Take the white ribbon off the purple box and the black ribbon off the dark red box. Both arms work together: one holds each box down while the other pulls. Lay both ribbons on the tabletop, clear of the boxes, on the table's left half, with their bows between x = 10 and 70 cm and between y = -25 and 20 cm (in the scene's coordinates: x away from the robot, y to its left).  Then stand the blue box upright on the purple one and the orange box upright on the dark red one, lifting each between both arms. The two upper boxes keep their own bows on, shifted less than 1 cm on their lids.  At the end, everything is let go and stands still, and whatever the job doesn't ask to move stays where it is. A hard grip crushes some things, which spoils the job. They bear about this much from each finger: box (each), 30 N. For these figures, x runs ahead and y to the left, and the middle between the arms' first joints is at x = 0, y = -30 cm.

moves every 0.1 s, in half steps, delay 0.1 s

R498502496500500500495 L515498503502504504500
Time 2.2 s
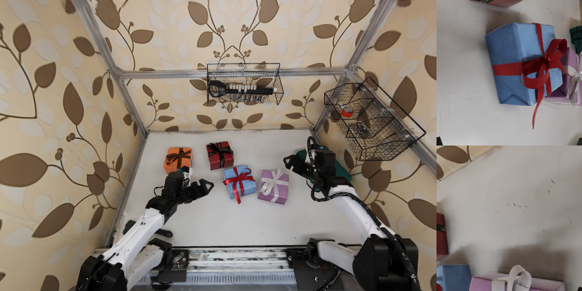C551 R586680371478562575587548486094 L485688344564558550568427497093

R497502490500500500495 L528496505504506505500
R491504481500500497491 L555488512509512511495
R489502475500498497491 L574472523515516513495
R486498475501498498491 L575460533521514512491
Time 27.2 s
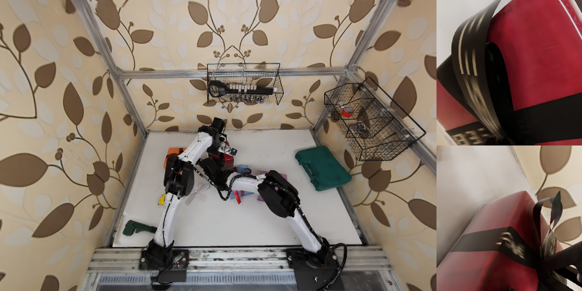C551 R491703395491543590546422542000 L499702409515593534462537416018

R506518495495500494500 L500508497497500500495
R506516495495500494500 L500508497497500500495
R506516495495500494500 L501508496497500500506
R506516495495500494500 L500506497
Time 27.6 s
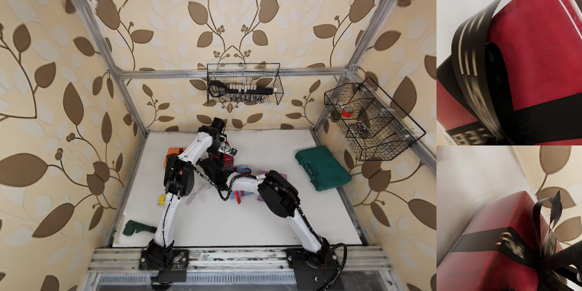C551 R491703395490543590546422542000 L499702409515593534462537416018

R505516493496500495500 L500508497
R503514495 L500506497
R503514495 L500506497
R505514496 L500506497
R505512496 L500506497
R505512496 L500500497
R505514496 L500492497
R505512496 L500476497
R505512496 L500458497
R505514496 L500436497504500498500
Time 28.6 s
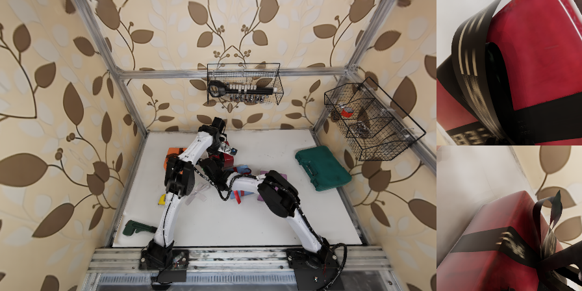C551 R491703395491543590547422542000 L499702409515593533461536415018

R505514496496500495500 L501412498510500497500
R503514495496500495500 L500386500521500491500
R504514498 L500360503532500486500
R504514498 L501344506543500481500
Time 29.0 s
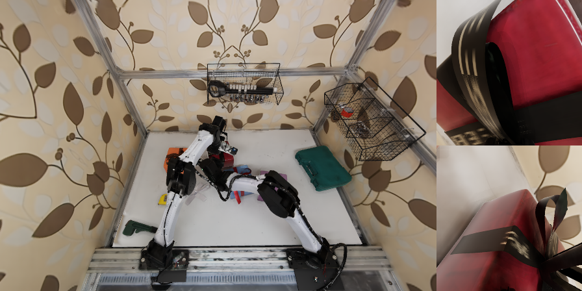C551 R491703394492543590546422542000 L499700408514594531461534414018

R504514498 L501350508540500482500
R504514498 L506348516546500481500
R504514498 L492358519536500484500
R504514498 L473366510528500488500
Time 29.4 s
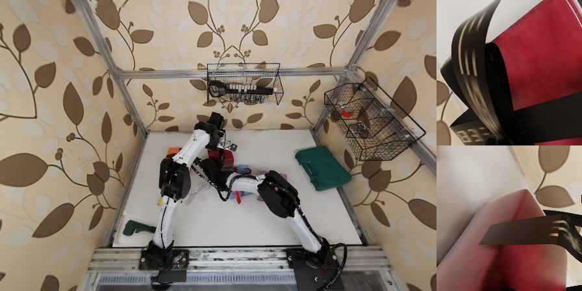C551 R491703394492543590546422542000 L499689408519589542463546419018

R501504498494502501500 L451360510523500489500
R500494500492504504500 L434350507521502491500
R500494500492504504500 L439362503521502491500
R497494500493502503500 L455380498520502492500
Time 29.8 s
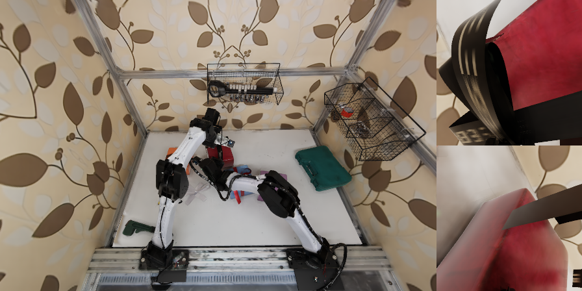C551 R491703394492544590548423542000 L494681410520587544465549420018

R495480487493506510500 L455386488516506494500
R492468473491510516500 L443384487516506494500
R492464470491510516500 L442382488517506493500
R495454452491512520500 L424382486516504494500
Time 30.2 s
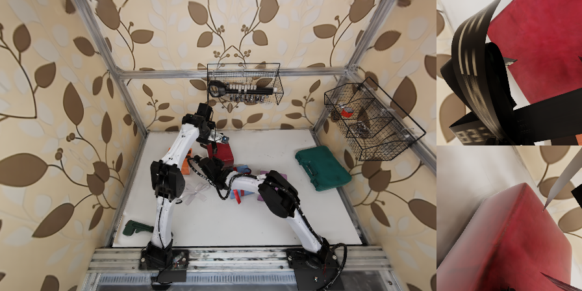C551 R492703394495547588553426542000 L488676410520587545466549420018

R494444437489514526500 L417378478518504496500
R491442440491512526500 L436380476519506494500
R500432438490514535500 L433382463518506496500
R506418440492518543500 L432384454518504496500
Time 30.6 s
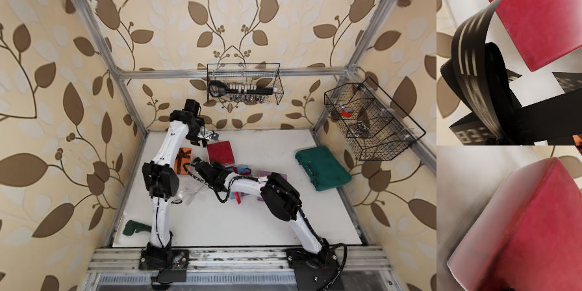C551 R493704385499554584559432544000 L476670409520587544467549419018

R502410460495516541500 L448396459518504496500
R503392468499518550500 L447408447514502498500
R504378471500522559500 L449420437510500497500
R515370469497526567514 L447432419506498499500
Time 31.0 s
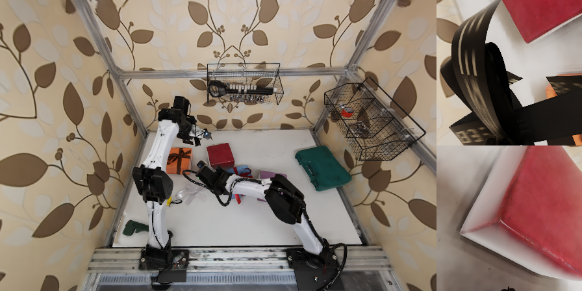C551 R498706376503563577567441545000 L468664405520587546468550419018

R517368473496528571506 L447434409506494499500
R520378482493528571505 L457438401507494500500
R525392493491526567500 L469444399509494501500
R514404505497520557500 L474448425512494501500
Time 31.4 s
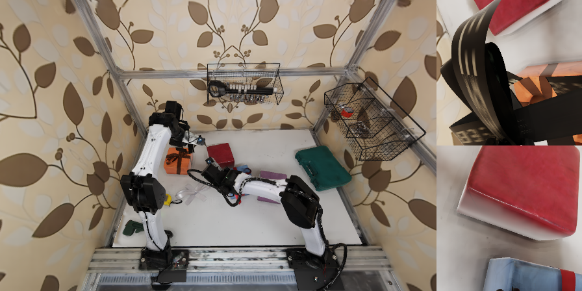C551 R505699370500571571583460539007 L462663391518590540470544415018

R512408514496520554507 L481458430513492502500
R510408517496518554506 L485468431513490502500
R508408516497516552500 L488474430512490501500
R514406522497516552507 L495472430514490500500
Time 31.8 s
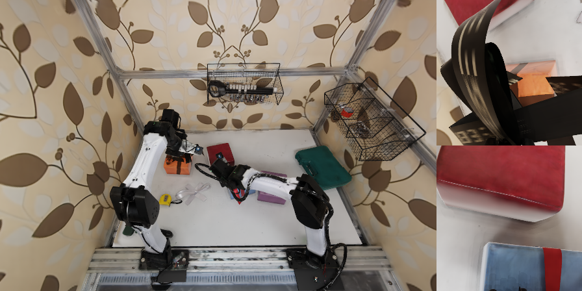C551 R511698369498578563592477532015 L460665379515592537472540413018

R511404525497514552507 L504474429517490500500
R508406527499514550500 L506482426514492500500
R508406530497512549508 L508486427514490500500
R507408532498512548508 L509490433514490500500
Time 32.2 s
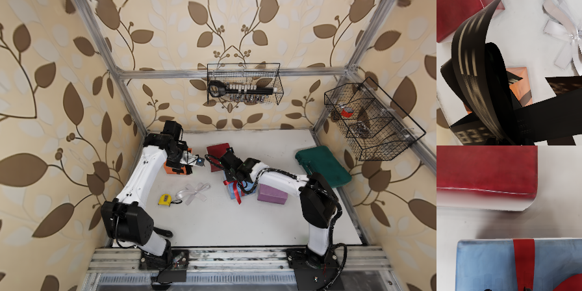C551 R518697371494584554597492523023 L461669367513593535474537411018

R507408535496512547500 L511498429514490500500
R492404531505508541500 L505486455516490499500
R489398536507506542507 L506490457516490499500
R487394542507508542507 L507496456517490497500
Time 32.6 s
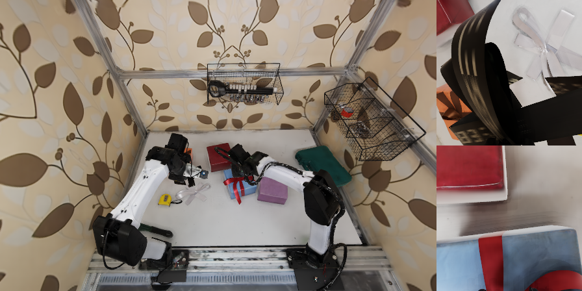C551 R524699372490590543599504514031 L464674356510594533476535410018

R496394547503510544500 L514512436514490498500
R496398547508510537500 L508498451516492499500
R493408544506508536508 L509496460517490497500
R490416542505508535508 L511504461517488497500
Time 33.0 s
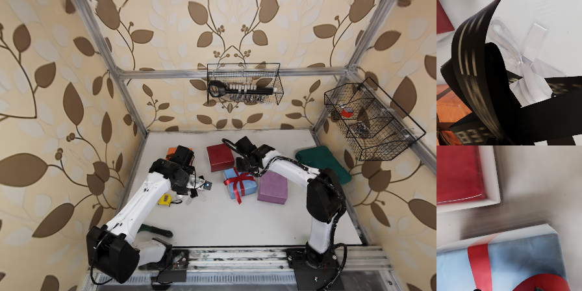C551 R529696375485592536599514505037 L467680346508594532477533409018

R492420546502508536500 L515520447514490498500
R492426546505506531500 L508508461513490495506
R495434545502508528507 L508508469516488494500
R493438544499508529507 L512514469517488493500
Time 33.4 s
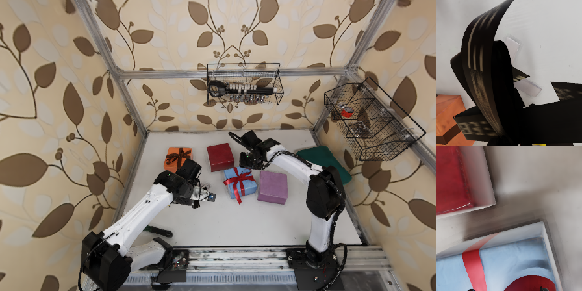C551 R532694378479594529597523497045 L470687337506595531477532408015

R494436550497510532500 L517528456515490493500
R499438550494512533507 L517536456513490492500
R502442548492514531507 L517536463515488493500
R499442543495512528500 L517532473516488492500
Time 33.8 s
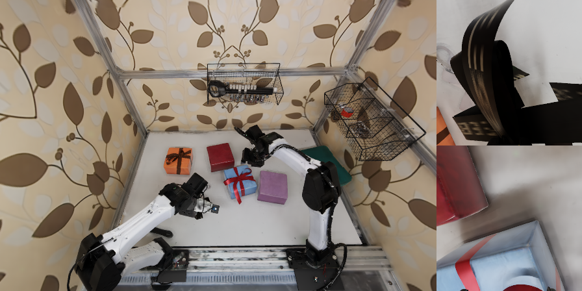C551 R535695381474595518595529485055 L472696327504595530477530407015

R497446539492512529500 L517536480517486490500
R495448538490512527500 L516536487516486487500
R493448537494512525500 L515528496516488487500
R493448534497512522500 L514522508516490487500
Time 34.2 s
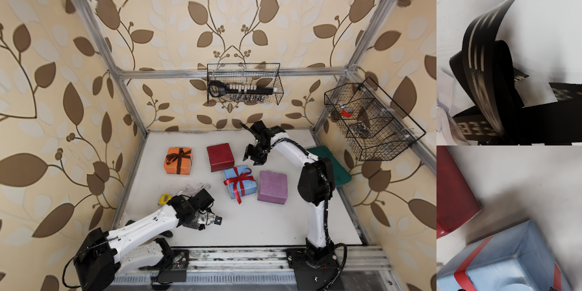C551 R538697384468595506590532471056 L474706320502596530479529407015

R491448530499510522500 L516518516516492487500
R488446534503508520500 L513518516514494488500
R490446535506506519500 L511514515514496488500
R488446534510504517500 L512502518514496488500
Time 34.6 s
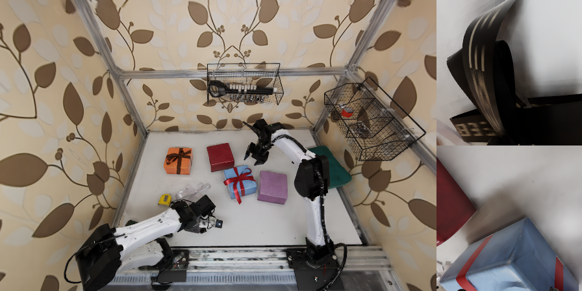C551 R539698385464593498586532461056 L474713319501595531482530406014

R488446531513504516500 L512498518513498489500
R488446531514504515500 L512498518513498489500
R487444535514504515500 L508500516511498491500
R488446541514504515500 L507502515511498491500
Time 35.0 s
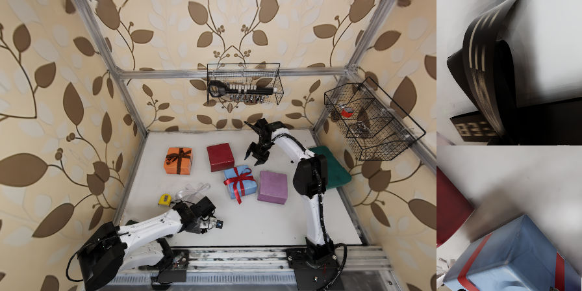C551 R540698385462592494584532456056 L475716319502595531483531407014

R489448539514504515500 L508500516511498491500
R491448533515502513500 L508496516511498491500
R489448529518500513500 L508490516511498491531
R486446530521500512500 L508486516513498492531
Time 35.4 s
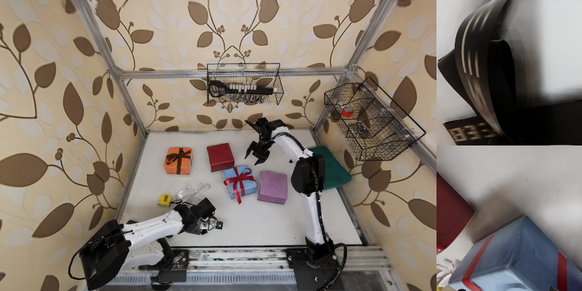C551 R540698386461591491582531452056 L475719319503595531483531407021

R485446531524498512500 L507484515512500494517
R486446534524498512500 L505484513510500493500
R487450532522498511500 L504484512510500493500
R491458523519498508500 L504484512509500494500
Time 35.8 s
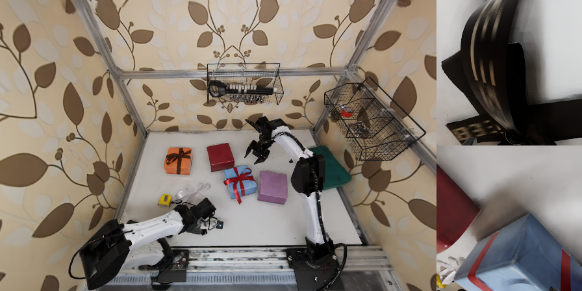C551 R539696387459591493581533452056 L475718320504594533484533407045

R495472514514498505500 L503488510508500496500
R500480507508498503500 L501494506
R500482503506498502500 L500496503
R502486501
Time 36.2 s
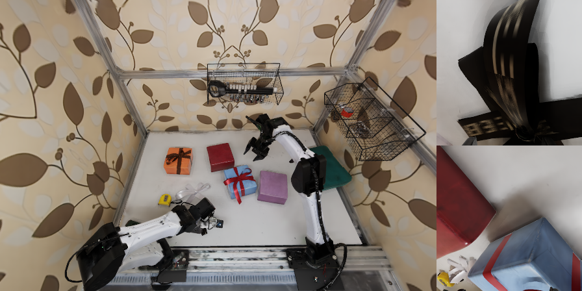C551 R538693390456590497580538454056 L476717321506593536485537408045

R501488498
R500492500
hold
R500504500
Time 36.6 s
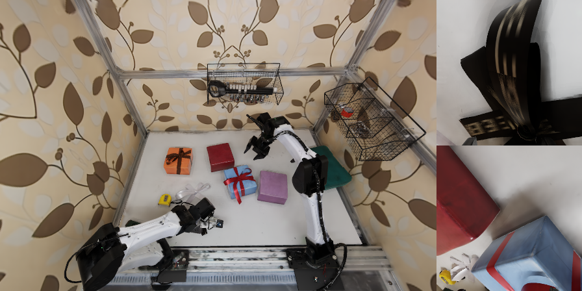C551 R538691390456590499580539455056 L476717321506593537485537408045

R500506500
R500506500
R500506500
R500506500
R500504500
R500506500
R500506500
R500504500
R500504500
R500506500
R501506498
R501508498
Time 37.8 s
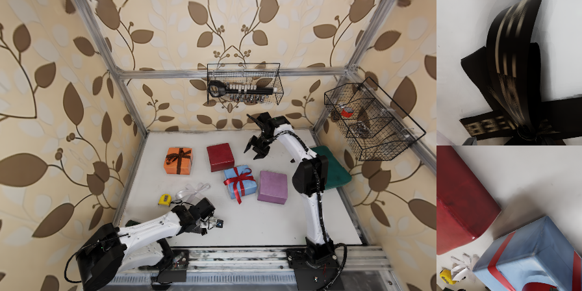C551 R538691390455590499580540456056 L476717321506593537485537408045

R501508498
R501506498
R500506497
R501506498
R501506498
R501506498 L500492500
R501506498 L500482500
R501506498 L502456501500500500507
R501506498 L505432503500500500507
R501506498 L510410507500500497509
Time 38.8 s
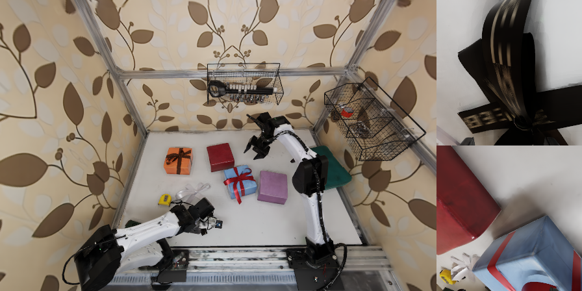C551 R538691390456590499580540456056 L475714320505593536484536408050

R501506498 L504406505500500497506
R501506498 L503422510492504494506
R501504498 L504436515485506490500
L512452531477512481500
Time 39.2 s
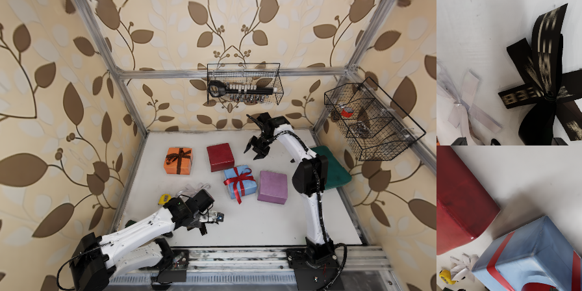C551 R538691390456590499580539455056 L477700323509592538486539409059

L527462541472518473500
L541468549469524464500
L550468550470528459500
L557464551472530453500
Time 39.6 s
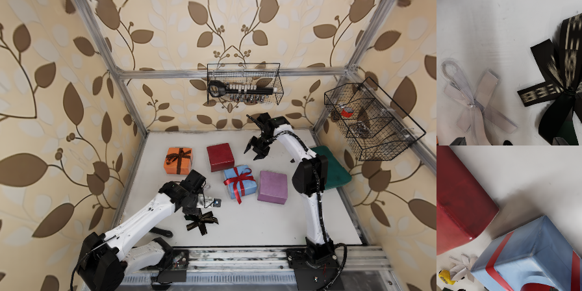C551 R538691390456590498581539455056 L477694332519595526489528405060

L559462552471532450500
L560460550473530449500
L557458551471530448500
L555458547471528448500
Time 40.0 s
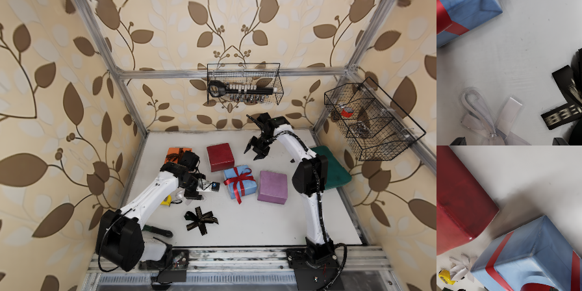C551 R538691390456590498581539455056 L483691343539592510484517403060

L554456545471526448500
L550458540470524449500
L547460534472522453500
L539464521475518460500
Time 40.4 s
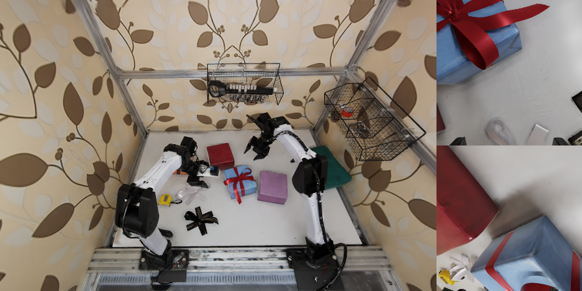C551 R538691390456590498581539455056 L489686354557582495477510403060

L532468513475514465500
L526470509478512469500
L523474509479510471500
L518480506481508474500
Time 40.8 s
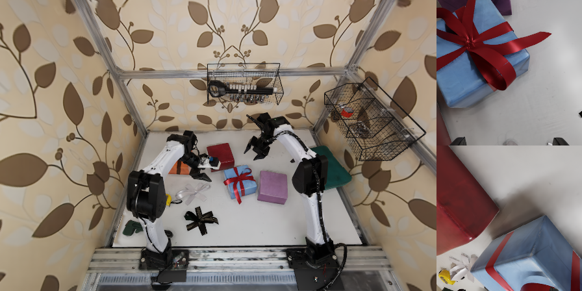C551 R538691390456590498581539455056 L492683359566573484471506404060

L517482504482506477500
L513484502484504481500
L514482505484502481500
L513484506484502481500
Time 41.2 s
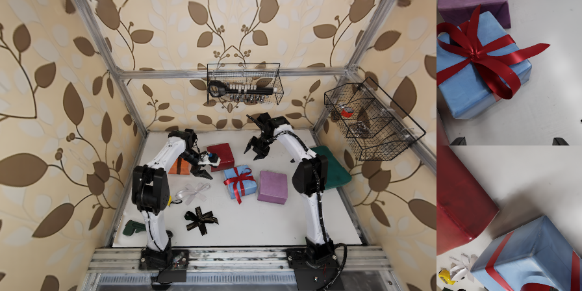C551 R538691390456590498581539455056 L494682360570568479468503405060

L513484509484502481500
L511488505486500485500
L508490499486500488500
L508490496488500489500
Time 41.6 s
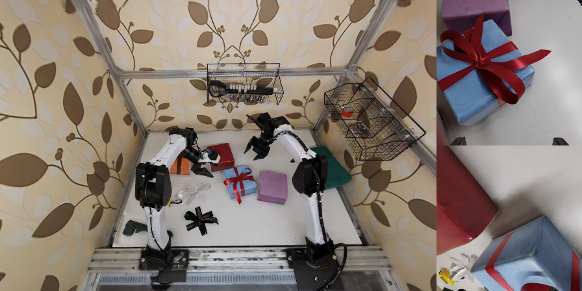C551 R538691390456590498581539455056 L495681362572565476467502406060

L508492499490498490500
L507494500490498490500
L507496500490498490500
L504496501491498491500
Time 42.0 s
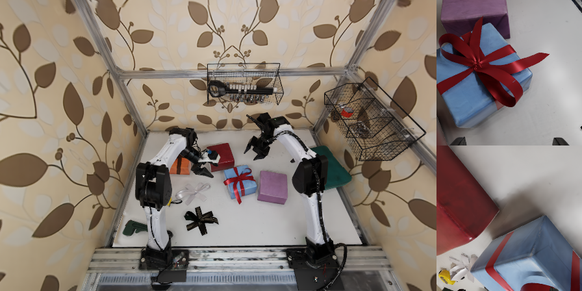C551 R538691390456590498581539455056 L495680362573564475467501406060

L503496500495498494500
L500494500
L500496500
hold
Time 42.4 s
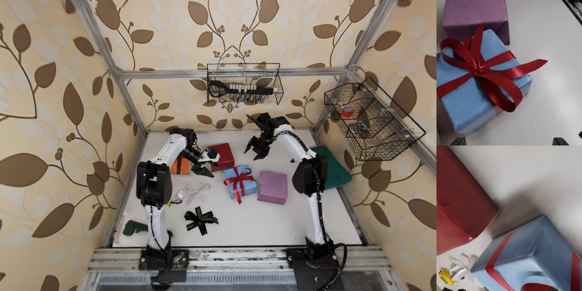C551 R538691390456590498581539455056 L496680362575560473468499405060

hold
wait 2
R500522500
R503546500500502500500
R503568500
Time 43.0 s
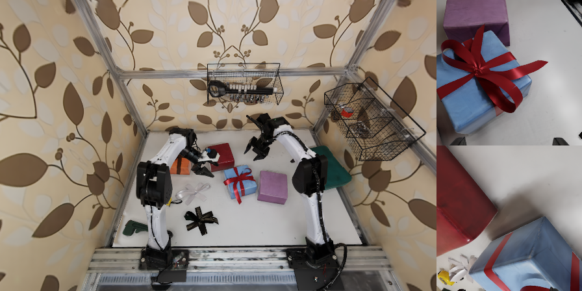C551 R539694389456590497581538455056 L496680362575560473468499405060

R503566507508504503500
R497532518515504503500
R494516525518504506500
R491502530520504507500
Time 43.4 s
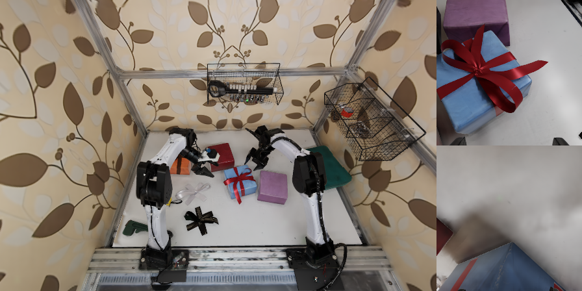C551 R540711386458591491581533452056 L496680362575560473468499405060

R489508522518504506500
R492510514514504505500
R488496506512502504495
R485486497510502503495
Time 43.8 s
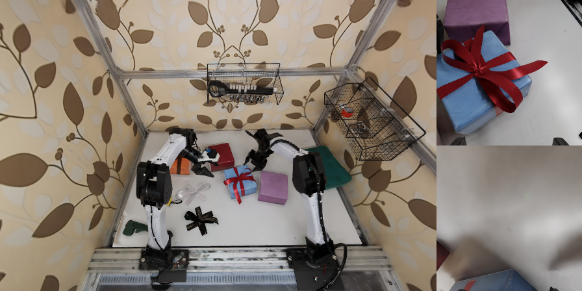C551 R539716388457590496580537453056 L496680362575560473468499405060

R485478487506502502491
R480466483508502503491
R469456468509500501491
R460454457509500501500
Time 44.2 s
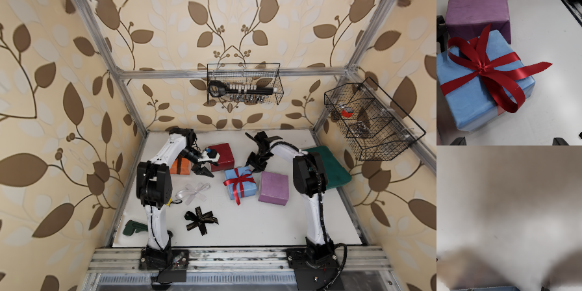C551 R540719385457590496580536452044 L496680362575560473468499405060

R463456466508500503500
R463460469507500505500
R469466475507502505500
R472468473507504505500
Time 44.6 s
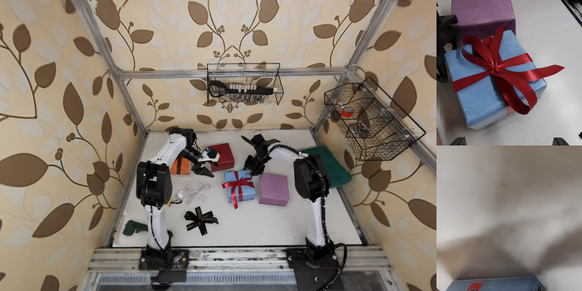C551 R535717379457590497581536453041 L496680362575560473468499405060

R471468472505502503500
R471470475505502503500
R473472479505502503500
R476472478
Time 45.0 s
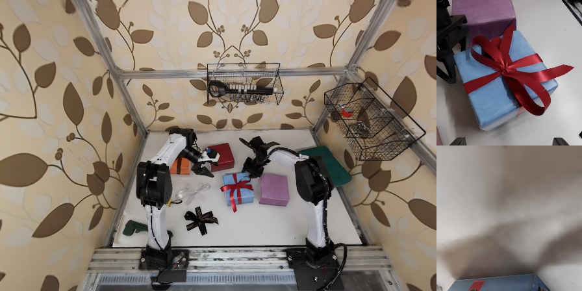C551 R533717376457590498580537453041 L496680362575560474468499405060

R479470481
R480468483
R480468486505502503500
R484468491505500503500
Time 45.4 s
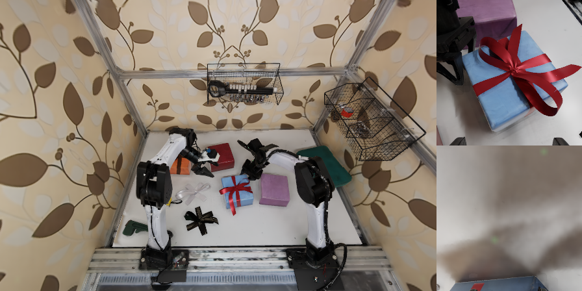C551 R531717373458591498580536453041 L496680362575560474468499405060

R486468495505500503500
R488468496505500503500
R488468496505500503500
R488468496507500505500
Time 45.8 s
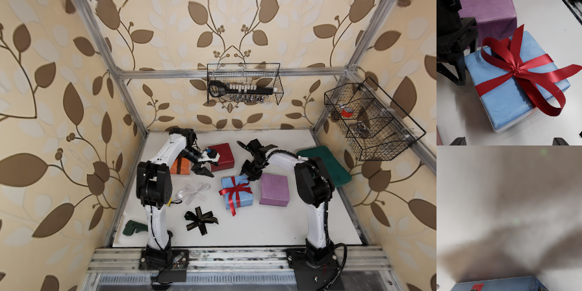C551 R531717372458591498580536453041 L496680362575560474468499405060

R490470497505500503500
R493478500
R496490502
R499500502
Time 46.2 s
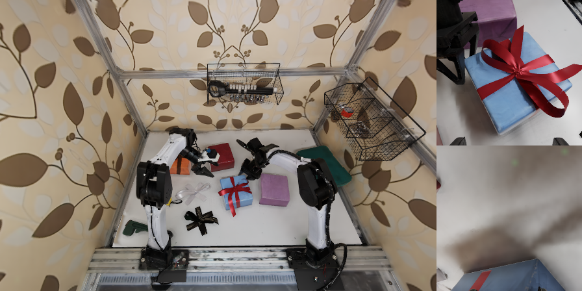C551 R530713372456590500580539454041 L496680362575560474468499405060

hold
hold
R503498507500500500506 L501502498
R504496512500500500506
R509478521502500501514 L501504498
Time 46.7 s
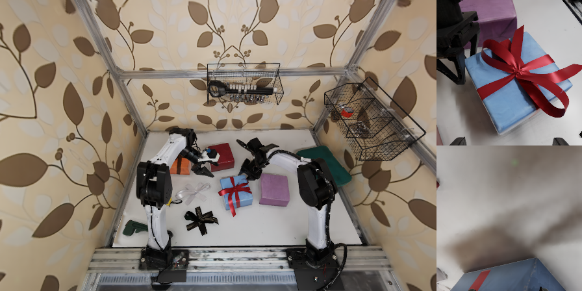C551 R530713372457590500580538453044 L496680362575560474468499405060

R514464529502500501511 L501506498
R515444520503496500509 L500508497499498502500
R519432508504494498500 L500510497
R515452496502494497500 L500508497
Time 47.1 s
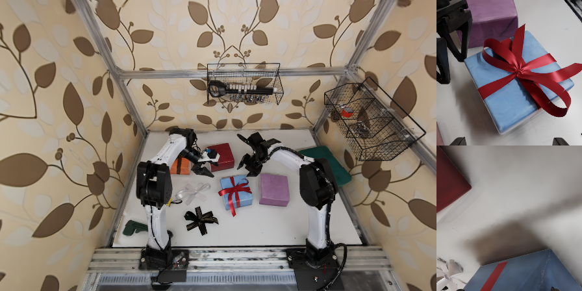C551 R530706375456590502579540454059 L496681362575560474468500405060

R517454480511486495500 L501506498500496500500
R515454472520480492500 L501506498
R518456464533472489500 L500508497500494500500
R518464454536468487500 L501504498501492498500
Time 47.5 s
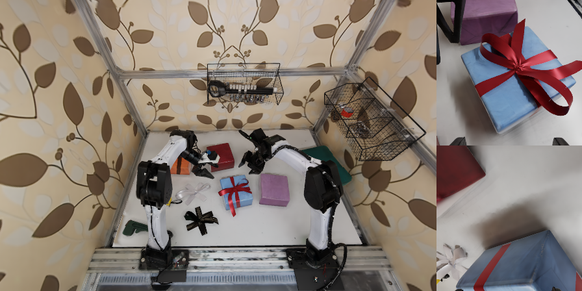C551 R531697373457590504582541460060 L496683362575561474468498405060

R514476453540464485500 L501504498503492500500
R513482465543464484500 L500498500504490498500
R511486471545464485500 L500492503507490497500
R510486475546464486500 L500492503507490497500
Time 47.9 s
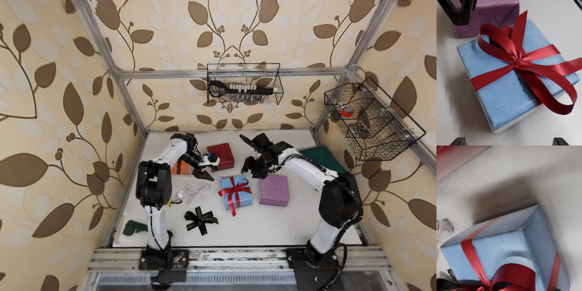C551 R533692362460591512589541482060 L495688361575561475471496404060

R510488475549464486500 L500494503507490497500
R510488475551464487500 L500496503507492497500
R509492477551464487500 L502496504507492497500
R507494480551466487500 L501496506507492497500
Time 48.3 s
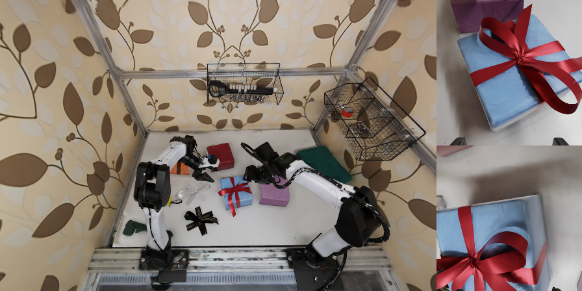C551 R535690354462590523592538506060 L495690361576561478475496403060

R506498482551466487500 L502494504507490497500
R506500482551466487500 L500492503507490497500
R506502482551466487500 L502490504507492497500
R504502481550466489500 L501490506507492497500
